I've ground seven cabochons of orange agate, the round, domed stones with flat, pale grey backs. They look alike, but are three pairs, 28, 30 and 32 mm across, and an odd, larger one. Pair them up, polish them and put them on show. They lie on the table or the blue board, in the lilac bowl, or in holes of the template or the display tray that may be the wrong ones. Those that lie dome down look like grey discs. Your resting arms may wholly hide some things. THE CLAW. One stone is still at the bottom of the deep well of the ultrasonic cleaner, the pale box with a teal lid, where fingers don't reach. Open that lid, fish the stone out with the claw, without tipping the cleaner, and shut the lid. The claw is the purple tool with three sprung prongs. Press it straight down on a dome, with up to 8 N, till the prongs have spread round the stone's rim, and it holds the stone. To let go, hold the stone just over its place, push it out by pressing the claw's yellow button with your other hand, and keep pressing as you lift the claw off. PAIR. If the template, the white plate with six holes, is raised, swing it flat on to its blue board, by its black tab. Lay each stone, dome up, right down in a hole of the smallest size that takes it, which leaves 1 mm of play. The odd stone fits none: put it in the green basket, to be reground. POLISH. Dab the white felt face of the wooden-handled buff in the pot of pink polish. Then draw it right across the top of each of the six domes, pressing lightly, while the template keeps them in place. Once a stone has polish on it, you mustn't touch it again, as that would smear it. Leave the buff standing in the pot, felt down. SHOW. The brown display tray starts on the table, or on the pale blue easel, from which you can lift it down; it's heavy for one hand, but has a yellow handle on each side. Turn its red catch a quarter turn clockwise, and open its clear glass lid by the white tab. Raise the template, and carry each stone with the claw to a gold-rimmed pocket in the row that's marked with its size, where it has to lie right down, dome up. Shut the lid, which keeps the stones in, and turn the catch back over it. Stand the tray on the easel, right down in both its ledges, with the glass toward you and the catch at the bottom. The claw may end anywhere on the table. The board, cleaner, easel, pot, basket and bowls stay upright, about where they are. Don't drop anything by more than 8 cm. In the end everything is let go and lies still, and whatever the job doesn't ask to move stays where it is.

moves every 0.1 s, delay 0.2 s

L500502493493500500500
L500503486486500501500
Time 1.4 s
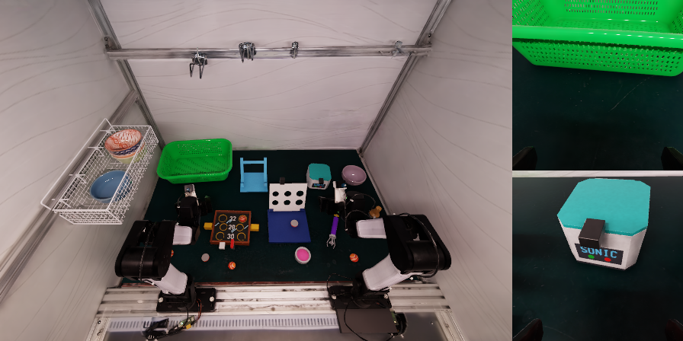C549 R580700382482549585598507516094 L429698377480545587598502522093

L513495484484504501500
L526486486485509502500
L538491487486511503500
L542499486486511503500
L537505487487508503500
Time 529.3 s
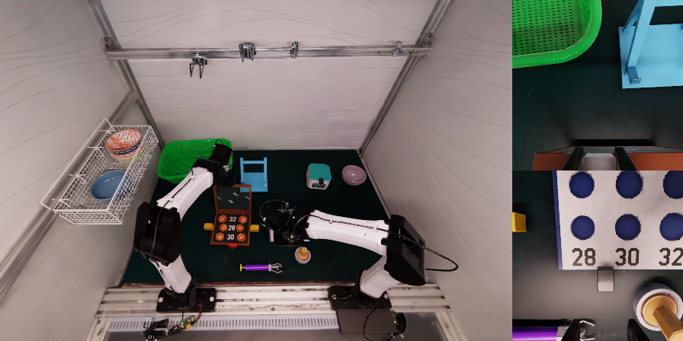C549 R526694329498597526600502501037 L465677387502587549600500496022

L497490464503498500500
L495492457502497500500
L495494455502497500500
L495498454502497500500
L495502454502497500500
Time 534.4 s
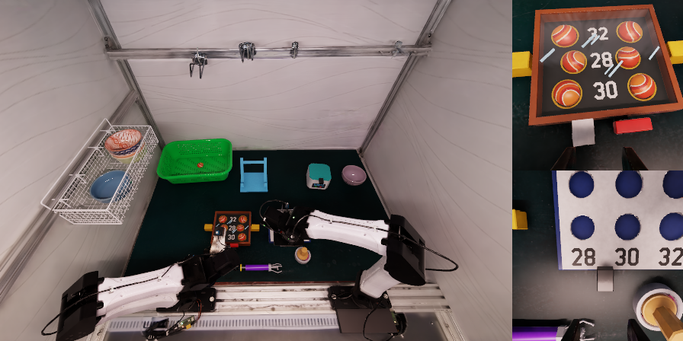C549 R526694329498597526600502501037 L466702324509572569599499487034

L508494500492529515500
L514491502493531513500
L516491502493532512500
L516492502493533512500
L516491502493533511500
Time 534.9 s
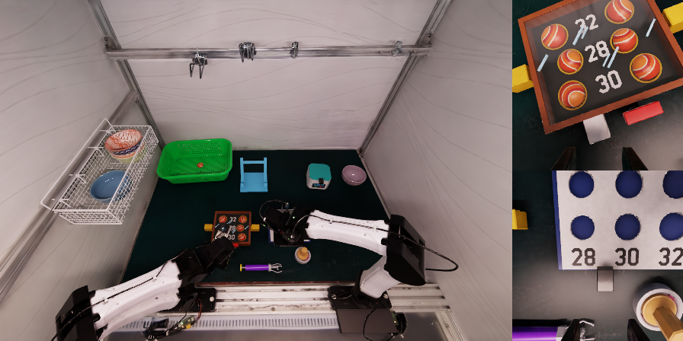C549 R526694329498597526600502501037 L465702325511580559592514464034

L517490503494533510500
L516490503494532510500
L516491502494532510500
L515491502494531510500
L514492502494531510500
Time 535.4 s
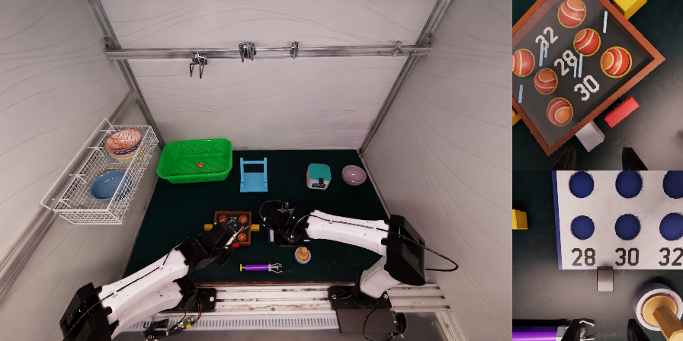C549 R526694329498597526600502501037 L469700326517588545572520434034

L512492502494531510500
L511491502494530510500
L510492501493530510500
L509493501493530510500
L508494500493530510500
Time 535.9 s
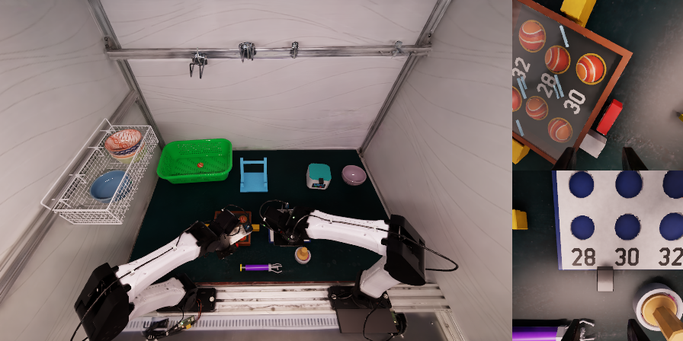C549 R526694329498597526600502501037 L473698327515594530542521412034

L507495499493529510500
L503499499494524508500
L500503499495519505500
L498505499495515504500
L499504500496511502500
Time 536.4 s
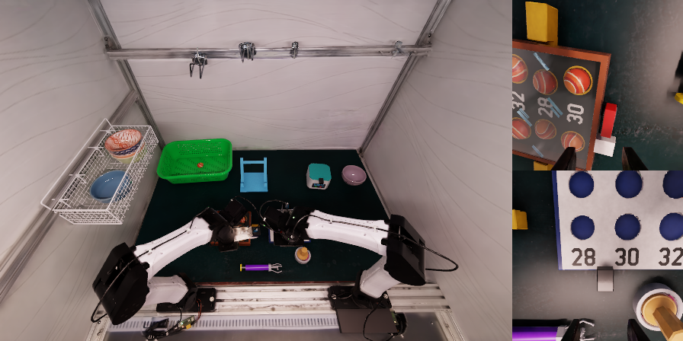C549 R526694329498597526600502501037 L475698329510598518509517402034

L500503502498508501500
L500503503499505499500
L501501503499504498500
L502501501499503498500
L502501500499503498500
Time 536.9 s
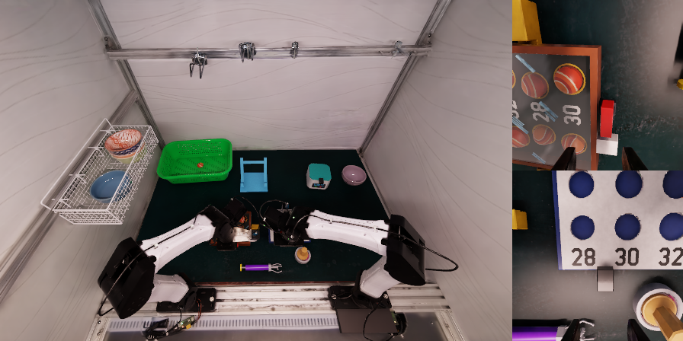C549 R526694329498597526600502501037 L474700329507599515501515401034

L503501500
L503501500
L503501500
L502501499
hold
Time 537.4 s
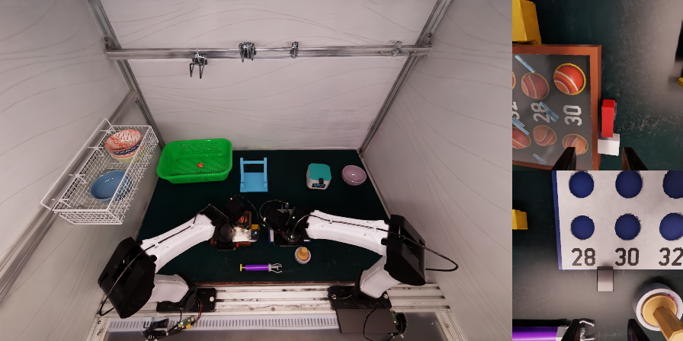C549 R526694329498597526600502501037 L474700329508599514500514401034

hold
hold
hold
hold
hold
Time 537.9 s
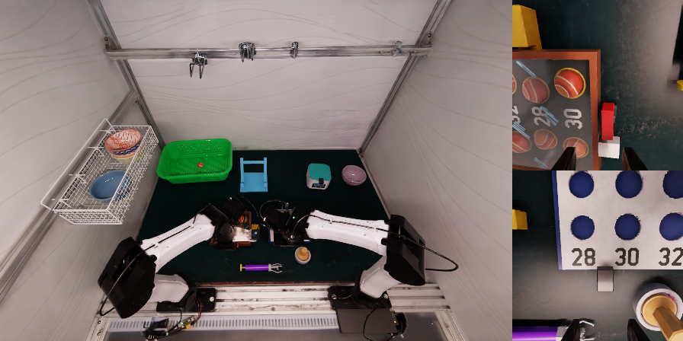C549 R526694329498597526600502501037 L474700329510599513498514401034

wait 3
L501507498495499504500
L502513497490499508500
L503515497488498509500
L505509499493498506500
L504504499497498503500
L504503499
L503504500498499501500
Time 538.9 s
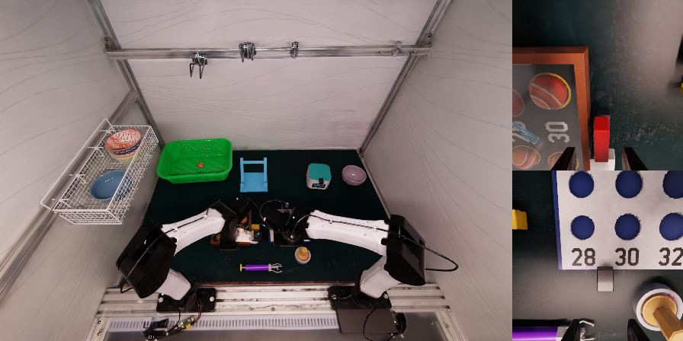C549 R526694329498597526600502501037 L474706328501600503499503400034

L503504500
L504505500
L504505500
L503504500
L502503499
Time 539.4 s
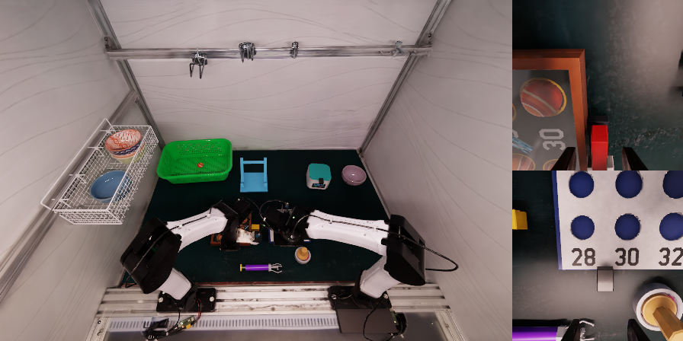C549 R526694329498597526600502501037 L475708328500600501499501400034

L502501498
L502501497
L502501497
L501501497
L501501497
L501500498
hold
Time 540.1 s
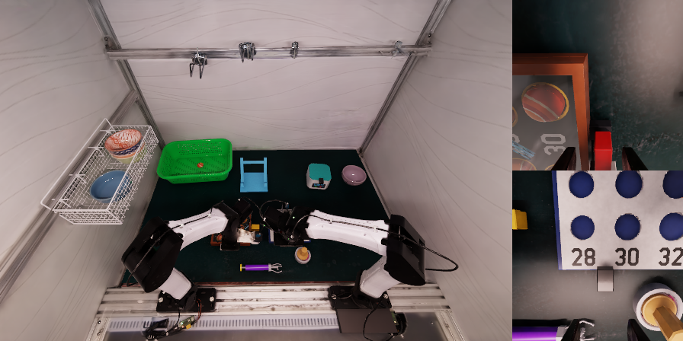C549 R526694329498597526600502501037 L475709329501600501499501400034

hold
hold
hold
L499500499500500501495
L499500499500500501495
L499500500500500501492
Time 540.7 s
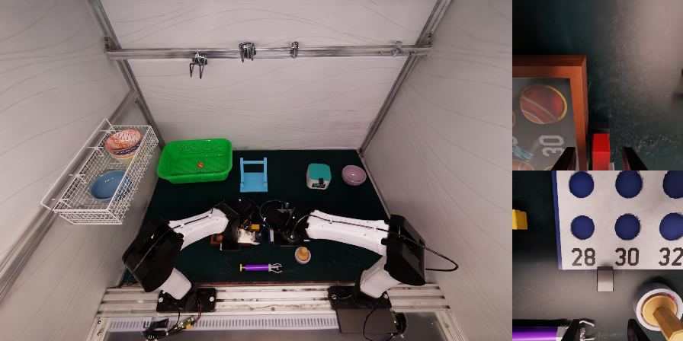C549 R526694329498597526600502501037 L475709328501600501500501400033

L499500500500500501492
L499500500500500501492
L499499501500500500492
L499499501501500500492
L500499501501500500492
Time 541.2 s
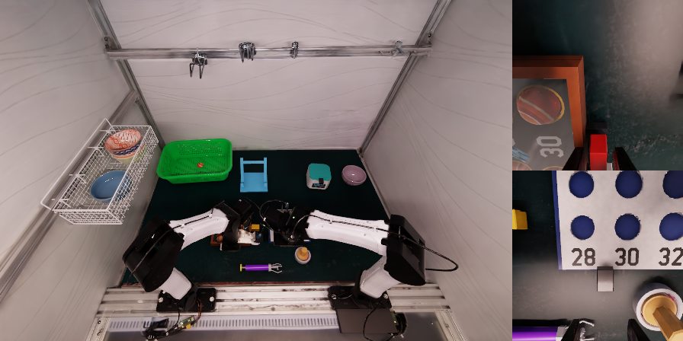C549 R526694329498597526600502501037 L475710328500600501500501400020

L500499501501500500493
L500499501501500500494
hold
hold
hold
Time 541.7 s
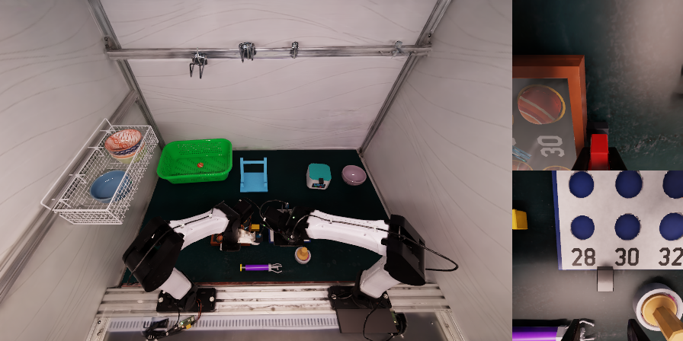C549 R526694329498597526600502501037 L475710328500600501500501400011

L500499500500477500506
L500499500500455500500
L500499500500436500500
L500499500499427499500
L500499500499422499500
L500499501500419499500
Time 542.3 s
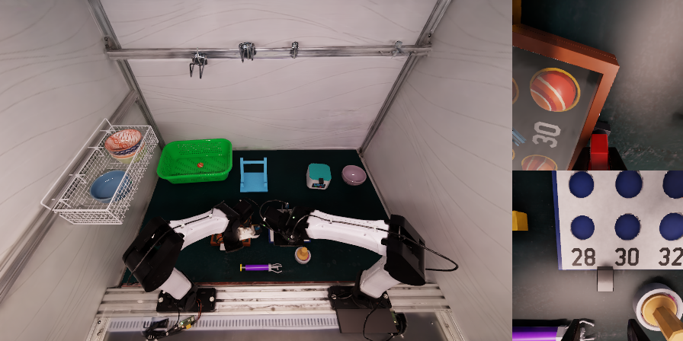C549 R526694329498597526600502501037 L475710328500600501539501408011

L501499501499418499500
L501499501500417499500
L501499501500440499500
L501499501500462499500
L501499502500480499500
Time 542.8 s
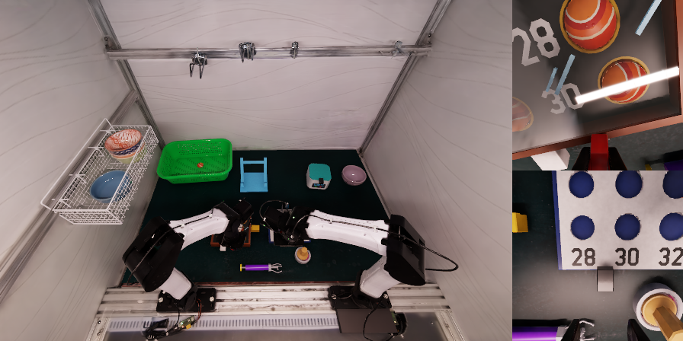C549 R526694329498597526600502501037 L475710328499600500599501484011

L501499502500490499500
L502499502500495499500
L502499502500497499500
L502499502
L502499502
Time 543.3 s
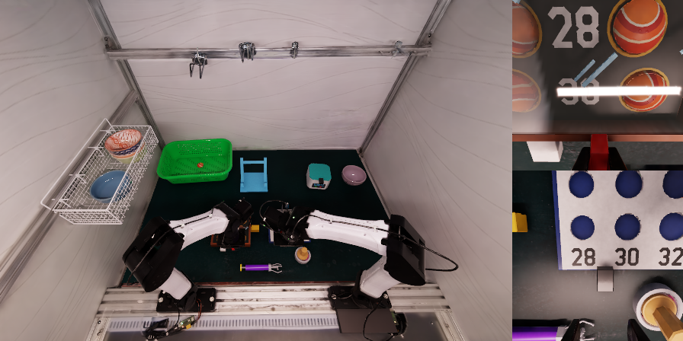C549 R526694329498597526600502501037 L475710328499600500600501500011

L502499501
L502499501
L502499501
L502499501
L501499502
L501499502
L501499501501500500517
L501500501501500500517
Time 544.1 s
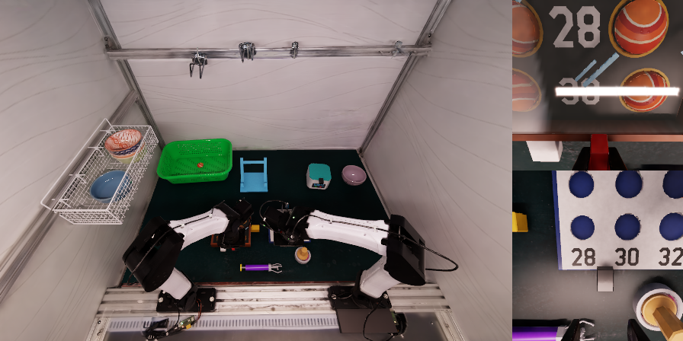C549 R526694329498597526600502501037 L475709328500600500600500501011

L500500501501501500511
L498502500
L498502500
L498502500
R498501503500492500500 L498490500
R496502506500484500500 L497478499
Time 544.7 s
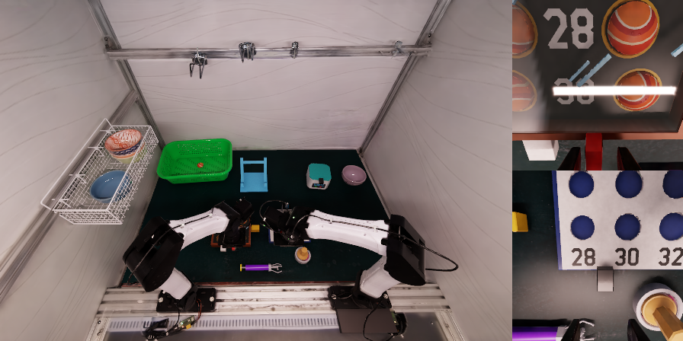C549 R526694329498597526600502501037 L476709328501600500600499502027

R493504508500477500500 L492472502501508500500
R490504509500474500500 L487470506503516499500
R487505510499471500500 L480478506502523500506
R485506510499470500500 L477485506502527500506
R484507511499469500500 L476489507502530500506
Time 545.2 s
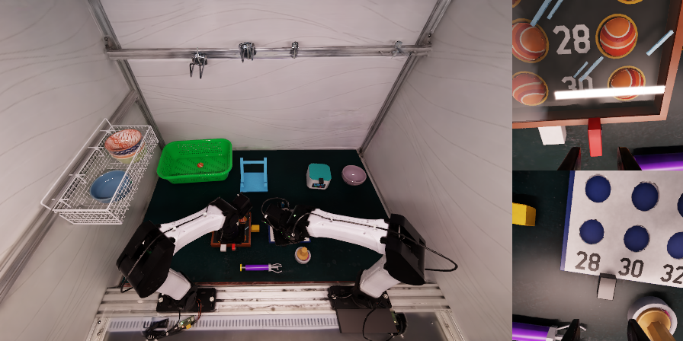C549 R525695332495597525597499523037 L474701331503600503600497492029

R481505512499469501500 L477491509502531499500
R479503514499469502506 L476493509502532498500
R477501515500469503506 L476495509502533498500
R475499516500469504500 L475496510503534497505
R475499516500468504500 L476497510503534497505
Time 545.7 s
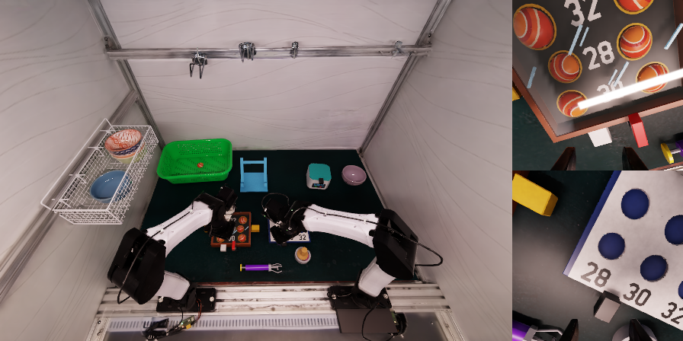C549 R522699336491598520586497552041 L465699335505600505594497465034

R475500516500468504500 L476499510503534497506
R476501515500468504500 L477500510503535497500
R477501514500468504500 L477501511503535496500
R477500513500468504500 L478502513503535496500
R478499513500468504500 L479503514503535495500
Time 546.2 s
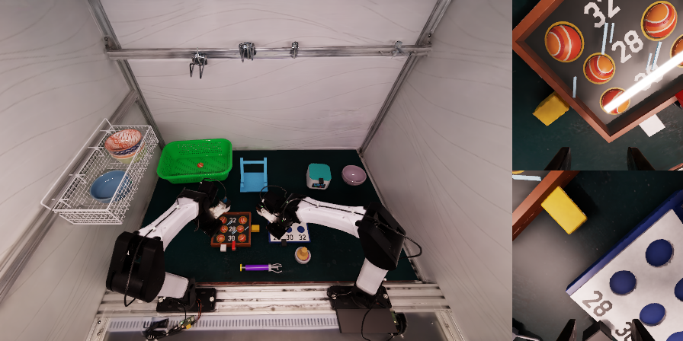C549 R517701341486598514563498578043 L453698340508600506576497436042

R479499512499469504500 L481502516504535495500
R481500510499469503500 L482502516504535495500
R483501508498469502500 L484503516504535494500
R483502505498469502500 L485505514504534494500
R482502503497469502500 L486507512504534494500
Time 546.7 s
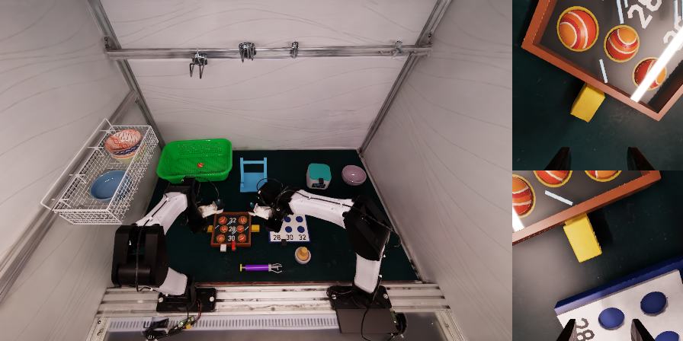C549 R512703347482598509533498594043 L442700345512599503549497413042

R480504500497476502500 L490509510504533494500
R479504497497483503500 L494509510504531494500
R482503495497489503500 L498507509504525494500
R486501495497493503500 L504506507504518495500
R487499495497495503500 L508504505503512495500
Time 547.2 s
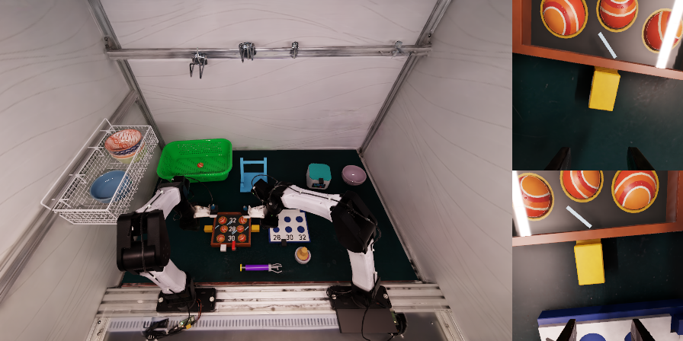C549 R507705350481598503506498600043 L436704348516599500515497401042

R487499494498496503500 L511505504502508496500
R488499494497497503500 L513506502500506496500
R488499494497497503500 L513507500500505496500
R489499495497497503500 L513507498499504496500
R490498495498497503500 L513507497499503496500
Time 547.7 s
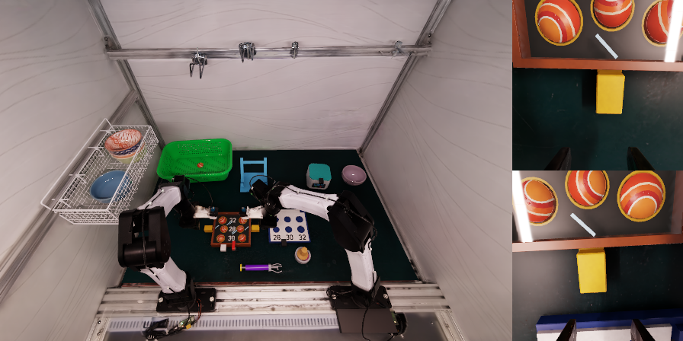C549 R505706350481598502503498600043 L436705350517599501503501400042

R491498495498497503500 L511506496498502496500
R491498494497497503500 L509506495498502496500
R492498496498498503500 L508505495498501496500
R495499497 L507505494497501496500
R498500498 L508505494497501496500
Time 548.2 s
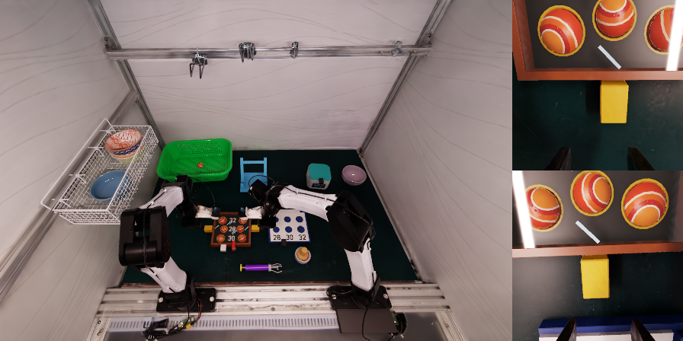C549 R504706350480598501502500600043 L438706351517599502501502400042

L508505494497501496500
L507505494497501496500
L504503496498500497500
L502501498
hold
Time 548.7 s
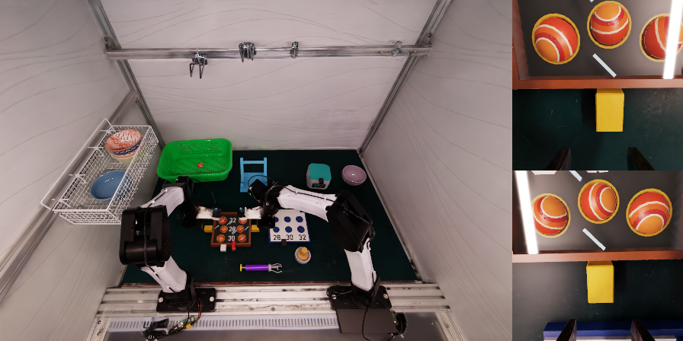C549 R503706349478598499501501600043 L440707350520598501500501400042

hold
hold
hold
R495506500 L505505497
R491510499500499499500 L509509495500499501500
R488513499500498499500 L511511495
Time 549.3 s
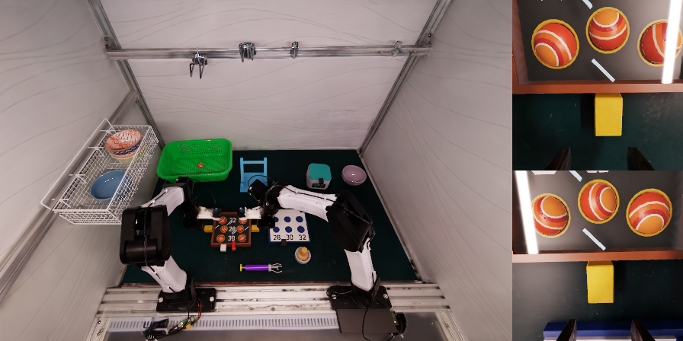C549 R503706349478598499501501600043 L440707350521598500500500400042

R489510500 L509508500503497501500
R491507503 L505505506504496501500
R493504504 L503504508505496501500
R493505505 L503504509505497501500
R493506504 L503505508504498501500
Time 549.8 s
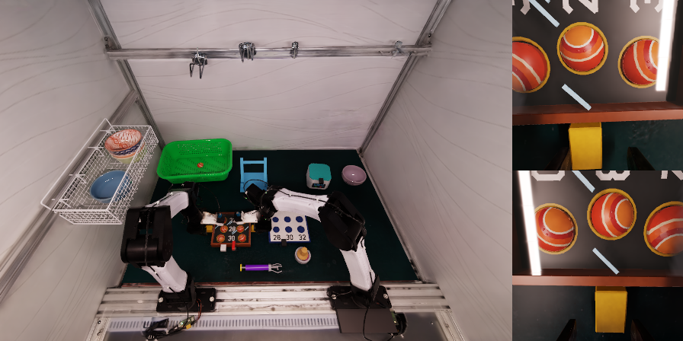C549 R500711348480598498498502600043 L444712346521598497499497400042

R495504504 L502503508503498501500
R495504504 L501504507503498501500
R495503504 L501506506502497501500
R496503504 L501505505502498501500
R497502504 L501503505
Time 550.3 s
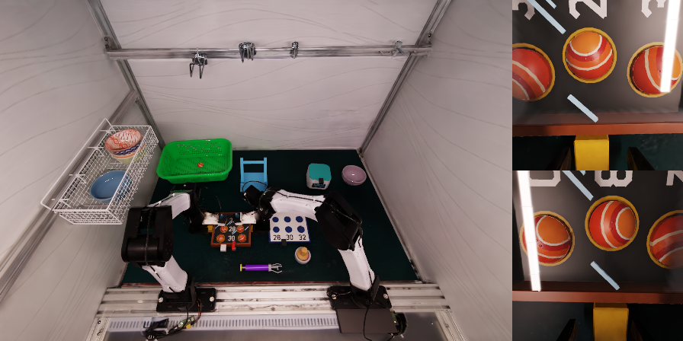C549 R498713348479598498497501600043 L445714347521598499500500400042

R498500504 L500500505
R498499504 L499500505
R499499504 L499500505
R499499504 L499500505
R499499503 L499500504
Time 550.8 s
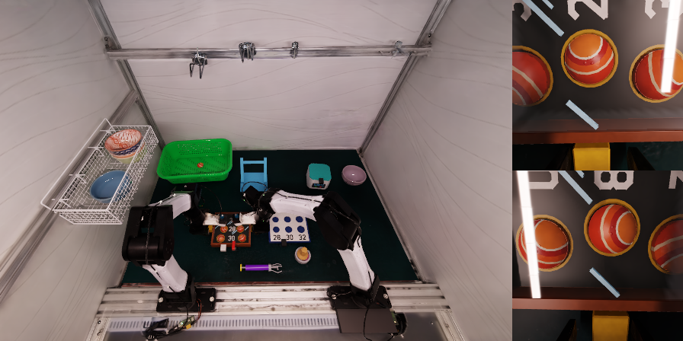C549 R498714348479598498497501600043 L445714347521598500500500400042

R500499502 L499500503
hold
hold
hold
hold
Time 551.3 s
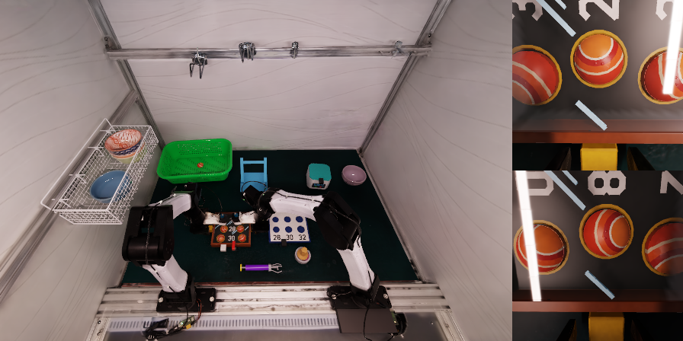C549 R497714348479598499499501600043 L445714348521598501501501400042

R500500501501500500460 L499500500500500500460
R500500500501500500460 L500500500500500500460
R500500500500500500478 L500500500500500500478
R501500500500500500479 L500500500500500500479
R501500499500500500478 L500500500500500500479
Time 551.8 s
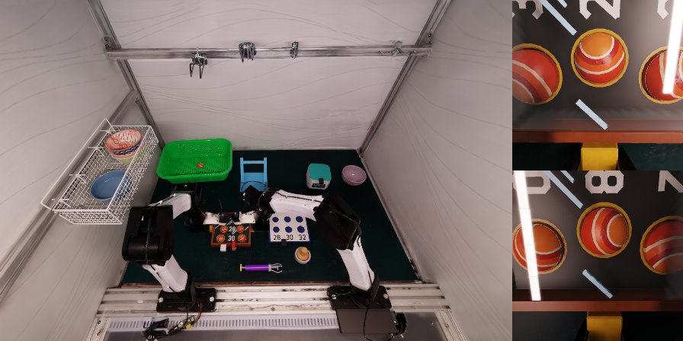C549 R497714349479598499499501600022 L445714348521598501501501400022

R501489500 L500488500
R501478499 L500477499
R500467500 L500466499
R501458500 L500457500
R504450506504500501490 L503449506504500500490
R508445512507500501490 L507445512507500499490
R515447523512500501490 L513449523513500498490
R519453531516500501490 L518454532517500498490
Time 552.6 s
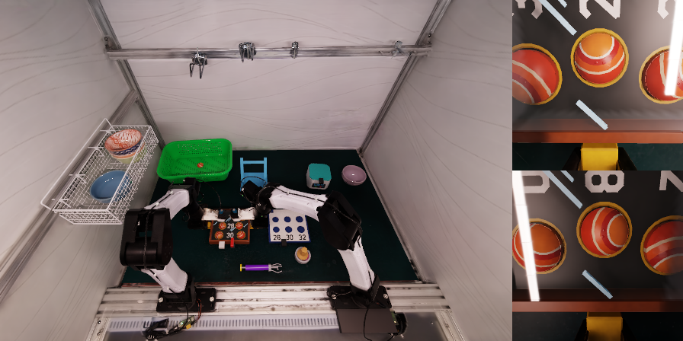C549 R496706349479598499499501600022 L444706349519598501501501400022

R520459534518500500490 L520461535519500498490
R519461537520500501490 L520462540521500498490
R519461541522500501490 L519461545523500498490
R518461543523500501490 L518460546524500499490
R517459545525499502490 L518458549526500499490
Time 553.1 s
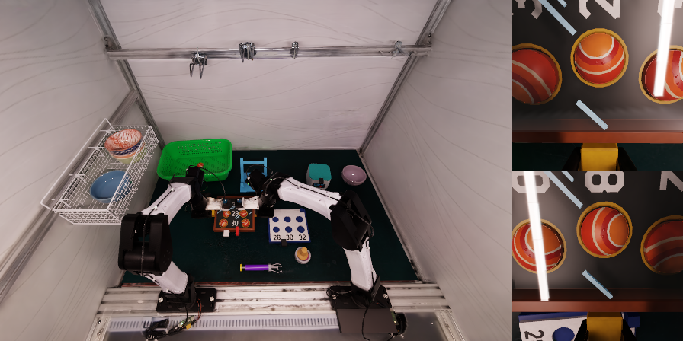C549 R502695359480597513499487599022 L450696359519597514501515401022

R518459547526499502490 L518457550527500499490
R517459546526500502490 L517457548526500499490
R517457548527500502490 L518455551527500499490
R518456550528500502490 L518454553528500499490
R518457549527500502490 L519455552528501499490
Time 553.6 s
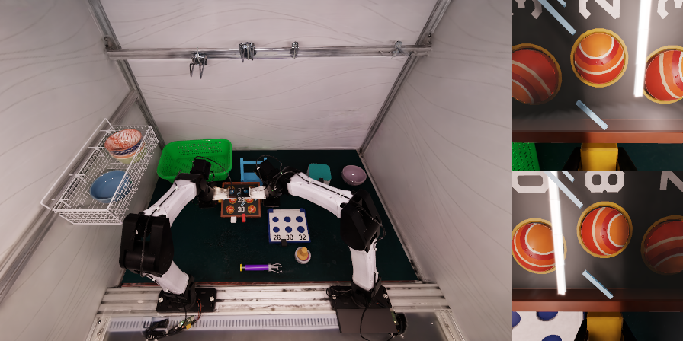C549 R508688372480593532498467594022 L456689371519592534502534406022

R520455550528501502490 L520455554528501499490
R520454551529501501490 L521453556529501499490
R520452550528501502490 L520452555529502499490
R520452553530501501490 L520451558531502499490
R519453554531501501490 L519452559532502499490
